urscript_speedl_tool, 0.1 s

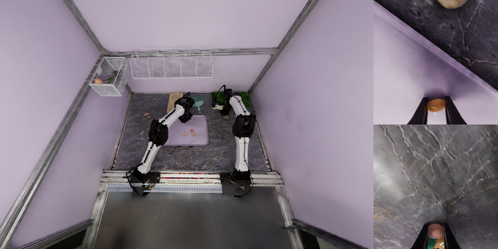R 295 837 499, -1 100 0, 47 0 88, 21. L -26 833 437, 5 100 5, 80 -8 60, 21. Camera 850, -2 90 44, 100 3 0

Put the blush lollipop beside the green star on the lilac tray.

speedl(in_tool([0.001, -0.001, -0.004, 0.00, 0.00, 0.00]), a=5) # right
rq_move(214) # right
speedl(in_tool([0.000, -0.009, 0.000, 0.08, -0.01, 0.00]), a=5) # left
rq_move(171) # left
